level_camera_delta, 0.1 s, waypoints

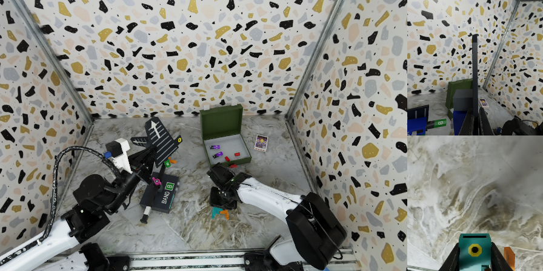R 57 821 328, -22 97 13, 97 23 -11, 34. L -152 503 363, 52 -14 84, 78 -33 -54, 5. Camera 884, 0 77 64, 100 0 0

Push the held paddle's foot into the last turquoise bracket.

R493486503516461512466 L512526481511513531495
